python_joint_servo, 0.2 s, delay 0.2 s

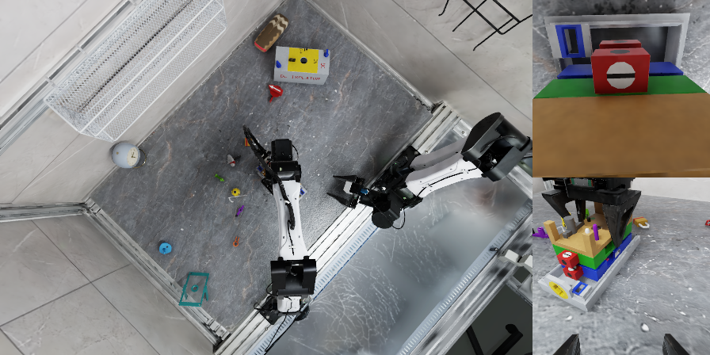R joints 90 74 7 24 61 39, 145 -90 72, 87 37 -32, 39 -92 0, 60. L joints -44 123 100 -67 0 -39, 296 15 62, -1 0 -100, -8 -100 0, 72. Camera 289 91 928, 5 -5 -100, -73 -68 0
right.servo_j([1.578, 1.285, 0.123, 0.421, 1.061, 0.675])
right.gripper.move(0.060)
left.servo_j([-0.765, 2.146, 1.744, -1.167, 0.001, -0.687])
left.gripper.move(0.072)

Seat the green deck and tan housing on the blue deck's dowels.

left.servo_j([-0.765, 2.151, 1.722, -1.141, -0.001, -0.690])
left.gripper.move(0.031)
